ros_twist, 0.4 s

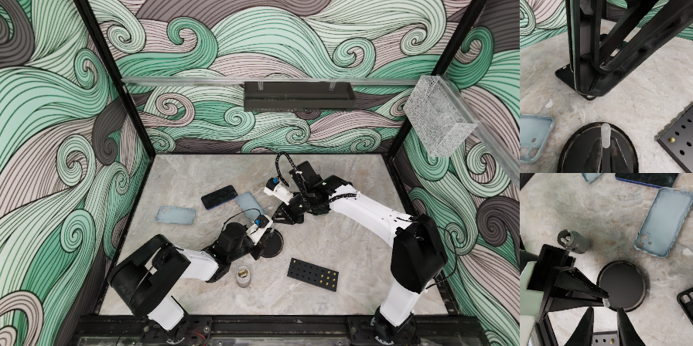R 300 8 166, 5 62 -79, 80 -49 -34, 22. L 273 29 100, 56 -73 -39, -79 -61 1, 9. Camera -135 62 908, 64 0 -77, 0 -100 0

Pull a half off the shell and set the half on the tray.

right_twist: {linear: {x: 0.000, y: 0.012, z: -0.016}, angular: {x: -0.04, y: 0.02, z: 0.10}}
right_gripper: {position: 0.022}
left_twist: {linear: {x: 0.006, y: 0.003, z: -0.014}, angular: {x: -0.09, y: -0.06, z: 0.17}}
left_gripper: {position: 0.006}
